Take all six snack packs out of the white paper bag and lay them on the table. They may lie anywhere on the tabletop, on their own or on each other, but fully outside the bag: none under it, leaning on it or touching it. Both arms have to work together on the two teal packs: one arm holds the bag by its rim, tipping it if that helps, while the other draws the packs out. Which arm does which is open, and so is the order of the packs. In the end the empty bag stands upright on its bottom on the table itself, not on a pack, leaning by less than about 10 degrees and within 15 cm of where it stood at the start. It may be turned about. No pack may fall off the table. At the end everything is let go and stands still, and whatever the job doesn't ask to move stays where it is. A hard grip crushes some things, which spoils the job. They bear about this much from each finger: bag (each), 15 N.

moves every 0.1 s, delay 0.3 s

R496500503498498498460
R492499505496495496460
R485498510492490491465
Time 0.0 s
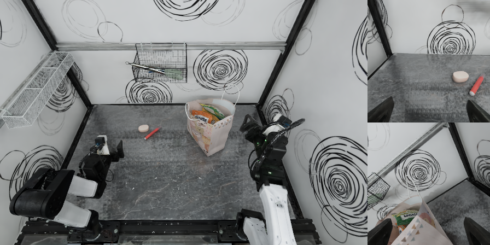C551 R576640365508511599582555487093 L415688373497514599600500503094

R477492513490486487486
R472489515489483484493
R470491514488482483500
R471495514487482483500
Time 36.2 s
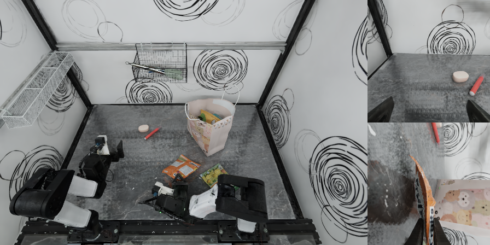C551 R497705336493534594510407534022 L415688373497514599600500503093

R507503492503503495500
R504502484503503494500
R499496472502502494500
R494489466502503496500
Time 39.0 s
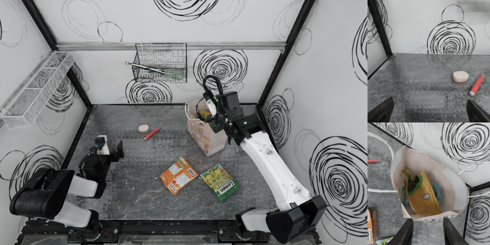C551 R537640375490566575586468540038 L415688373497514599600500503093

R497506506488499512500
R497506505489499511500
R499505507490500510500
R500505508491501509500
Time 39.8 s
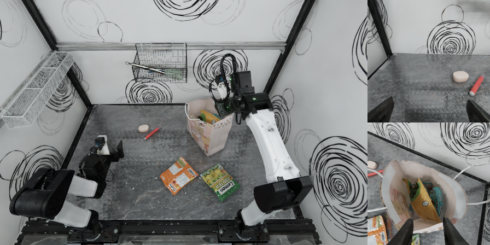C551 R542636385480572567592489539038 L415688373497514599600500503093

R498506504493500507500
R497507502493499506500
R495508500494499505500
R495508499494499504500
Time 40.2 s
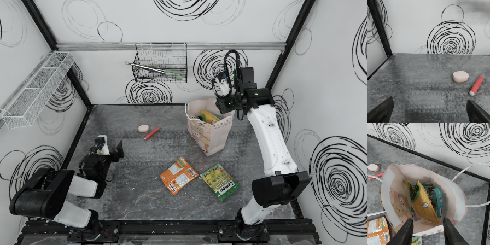C551 R544635387478572566592494538038 L415688373497514599600500503093

R496508499495499504500
R496508499495499503500
R496508500495499503500
R497507500496499503500
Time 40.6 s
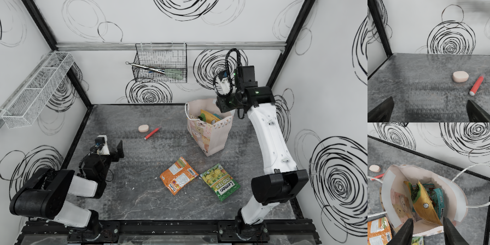C551 R544636387477573565593496538038 L415688373497514599600500503093

R498505500497500502500
R499502499
hold
hold
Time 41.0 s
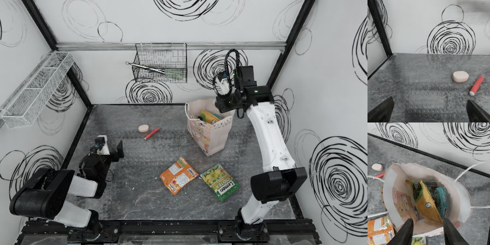C551 R543637387475574562592500538038 L415688373497514599600500503093

hold
hold
R498504505500496499495
R496508510500492499495
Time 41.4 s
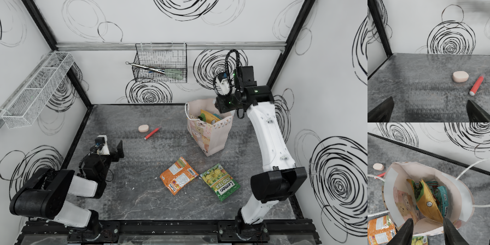C551 R543638387474575561592500538038 L415688373497514599600500503093

R493515518500485499500
R491521523501479498500
R488523527502474498500
R485523527503471498500
R484521527503470499500
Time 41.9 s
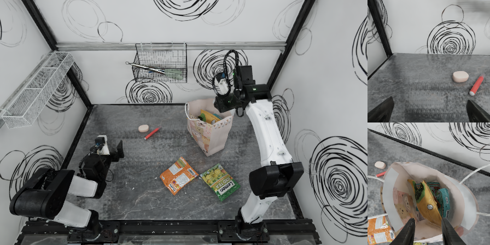C551 R542642391469576557589502546034 L415688373497514599600500503093

R484521523502470499500
R486529512496476500500
R488538501490482500500
R491534492489488500500
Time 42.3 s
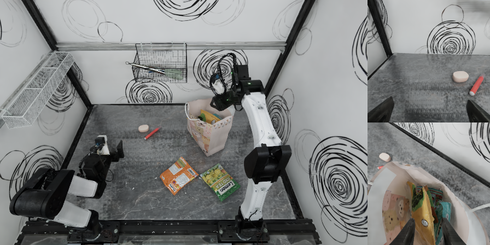C551 R538650402456576548575501567034 L415688373497514599600500503093

R493531490488492500500
R494527489489494500500
R495525490489496500500
R496522491490497500500
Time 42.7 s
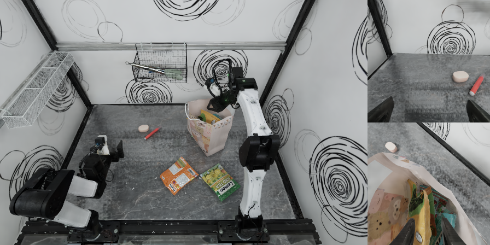C551 R536661404452580535566507575034 L415688373497514599600500503093

R496520492491497500500
R495516493492497501500
R495514493493497501500
R495514492494497501500
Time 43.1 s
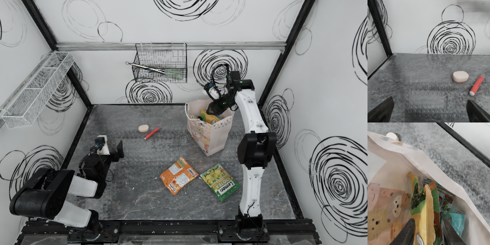C551 R536667403452583527565514575034 L415688373497514599600500503093

R495513492494497500500
R495514492494497500500
R494517492492497500500
R494515492493497501500
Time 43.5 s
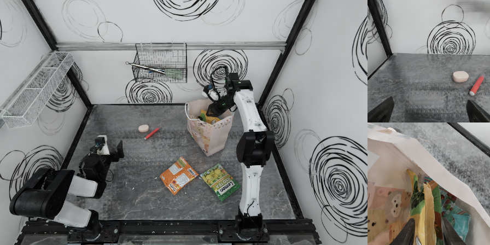C551 R536670403452584524565516574034 L415688373497514599600500503093

R495510493495497501495
R495506492497498501495
R495504493497498501494
R495504493497498501494
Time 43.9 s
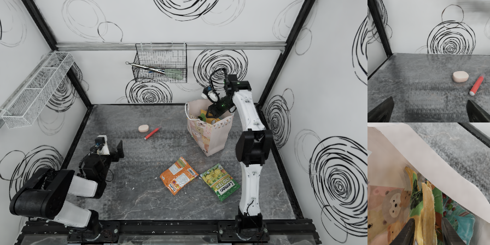C551 R536673402452585521565519573032 L415688373497514599600500503093

R495502493498498501494
R496502493498498501494
R497502494498498500494
R499499496499498500495
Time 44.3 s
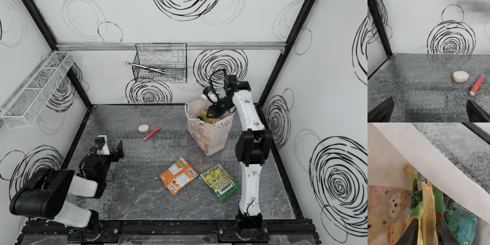C551 R535673402451585520565520573023 L415688373497514599600500503093

R499498497
R500498499
R500498500
R500498500
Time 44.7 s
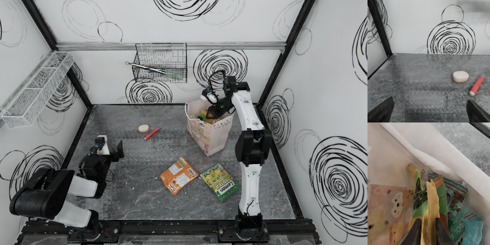C551 R534674401450585518564522574016 L415688373497514599600500503093

hold
hold
hold
hold
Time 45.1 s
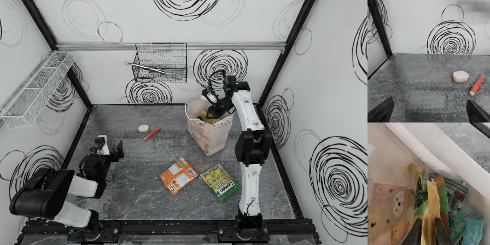C551 R534674400450585517563522575016 L415688373497514599600500503093

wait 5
R500501501500501500493
R500501501500501500493
hold
hold
hold
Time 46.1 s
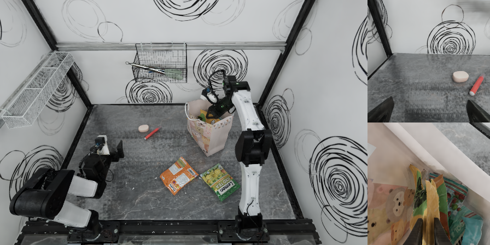C551 R534674400450585518563521575011 L415688373497514599600500503093

hold
R501494500502500500500
R502487500505500500500
R503471501510500500500
R504455501514500501500
R506433501521500501500
R507414501527500502500
R506425501524500502500
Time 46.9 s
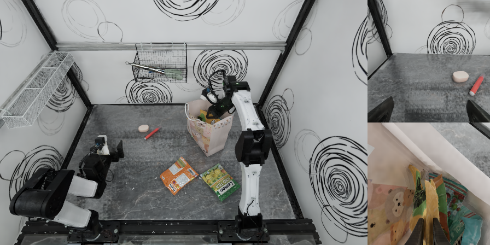C551 R535673401451585519563520575011 L415688373497514599600500503093

R505424499526500502500
R505426497526500502500
R505421496528500502500
R505414495531500503500
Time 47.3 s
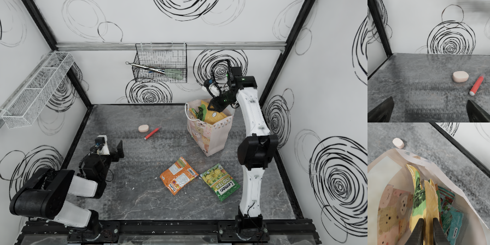C551 R534654401450579535563506577011 L415688373497514599600500503093

R504409495535500503500
R504427498528500502500
R504430498528499502500
R504453502520499502500
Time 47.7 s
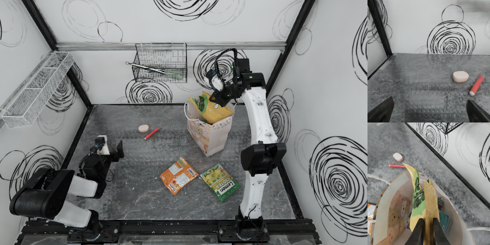C551 R535636399449569551563490577011 L415688373497514599600500503093

R504466503515500501500
R504472501512500501500
R504476499510500501500
R505477498509500501500
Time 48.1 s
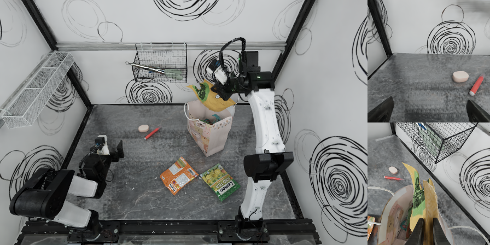C551 R535625399448560561563479575011 L415688373497514599600500503093

R504477498509500501500
R504479498508500501500
R502484498506500500500
R500493500503499500500
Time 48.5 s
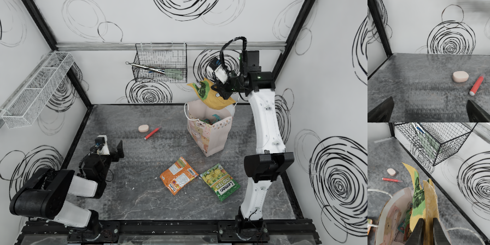C551 R535623400448557563563477574011 L415688373497514599600500503093

hold
R500503502
R501503502
R501503502
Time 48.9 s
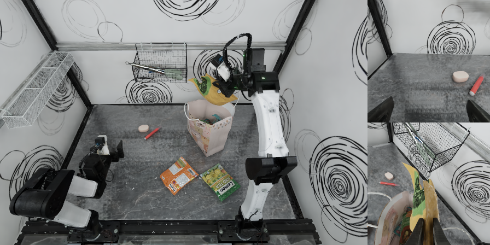C551 R536618399447553566563472573011 L415688373497514599600500503093

R501503502
R500503502
R500502502
R500503502
R500504502
R500506502
R500505501
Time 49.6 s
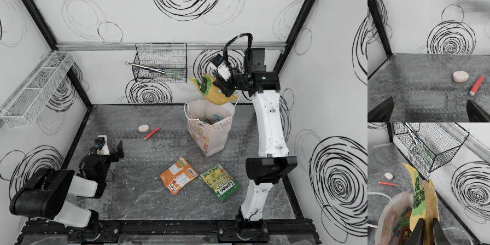C551 R536617399447552567563472572011 L415688373497514599600500503093

R500504501
R500502500
hold
hold
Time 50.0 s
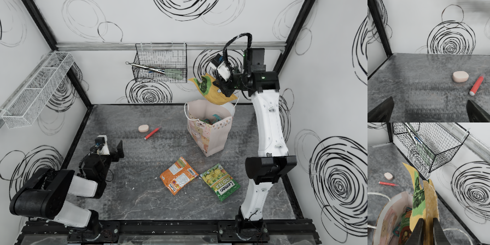C551 R536619399447553566563472573011 L415688373497514599600500503093

hold
hold
hold
hold
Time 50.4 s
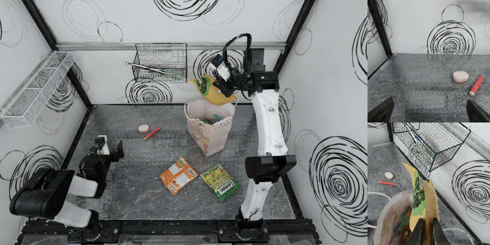C551 R536619399447554566563473573011 L415688373497514599600500503093

hold
R501493491502503499500
R502486482504506498500
R505472465508511496500
R508452451514516495500
R508437442519519495500
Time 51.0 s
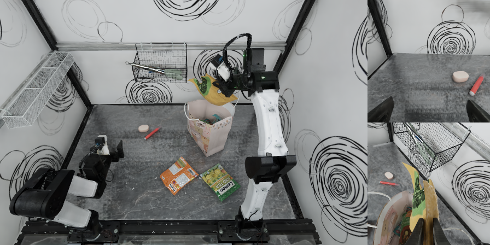C551 R536620398448555565563473573011 L415688373497514599600500503093

R511434441520521495500
R516445448518523495500
R520460456514525494500
R524479464510526493500
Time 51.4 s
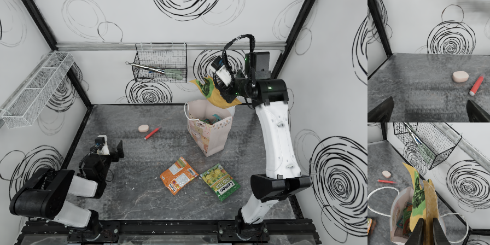C551 R536605380459548578569460561011 L415688373497514599600500503093

R528491468507526492500
R533506473505526491500
R536513476505526491500
R537523483504524491500
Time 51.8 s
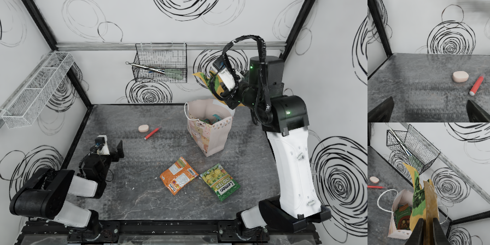C551 R537595365474539589574449544011 L415688373497514599600500503093

R537525489505522491500
R532520495506519493500
R529520498506517494500
R526520500506515494500
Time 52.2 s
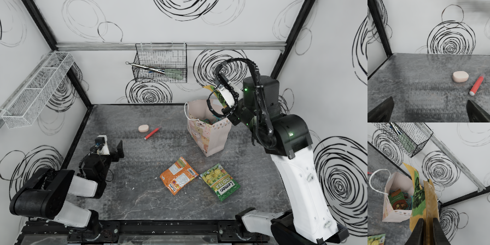C551 R545605358495542590573440532011 L415688373497514599600500503093

R527525499505515493500
R522515499506512495500
R522515499506512495500
R523517499507512494500
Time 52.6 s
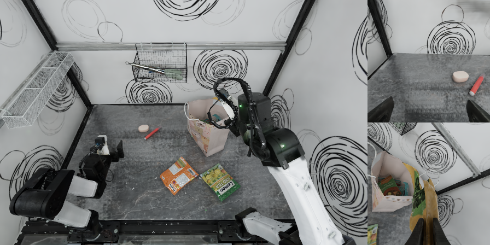C551 R551617357508544589571435526011 L415688373497514599600500503093

R526526498505513492500
R523517499505512494500
R523516499505512494500
R524517499506513493500
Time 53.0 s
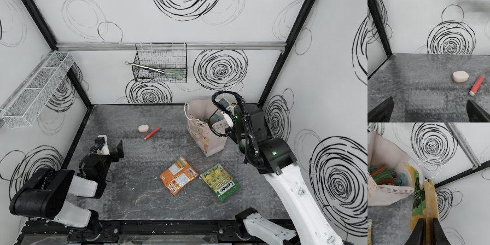C551 R555627356517545588569431522011 L415688373497514599600500503093

R527528497504514492500
R523518497504512493500
R524517498505512493500
R524519498506512493500
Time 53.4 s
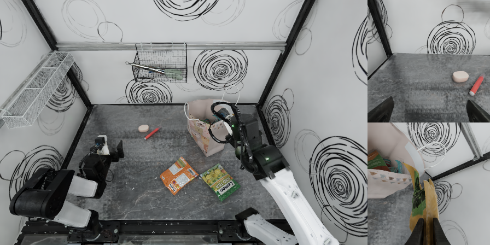C551 R560637355526545585565427519011 L415688373497514599600500503093

R528528496505514492500
R523519497504512493500
R522517498505512493500
R523518498506512492500
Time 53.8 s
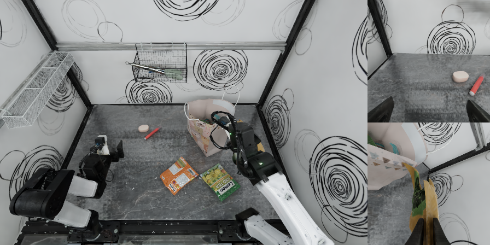C551 R565648354535545582562423516011 L415688373497514599600500503093

R527529496504513490500
R523520496504512492500
R523517496505512492500
R523517497506512492500
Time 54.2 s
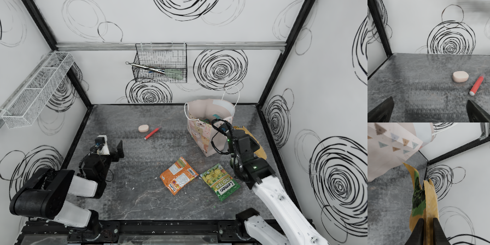C551 R569659354544544578557419514011 L415688373497514599600500503093

R526529496504514490500
R522521495504512492500
R522519496504512492500
R523518496506512491500
